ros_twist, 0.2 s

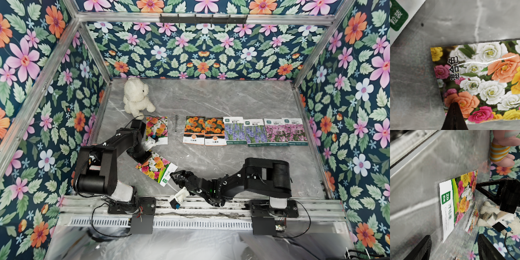R 115 124 46, 43 75 -50, 24 44 87, 55. L 208 289 21, -2 0 -100, -60 -80 1, 0. Camera -150 37 948, 50 0 -87, 2 -100 0

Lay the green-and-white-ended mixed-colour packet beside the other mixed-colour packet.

right_twist: {linear: {x: 0.001, y: 0.005, z: -0.021}, angular: {x: -0.02, y: -0.01, z: 0.00}}
right_gripper: {position: 0.056}
left_twist: {linear: {x: 0.001, y: -0.001, z: -0.032}, angular: {x: 0.00, y: -0.04, z: -0.01}}
left_gripper: {position: 0.000}
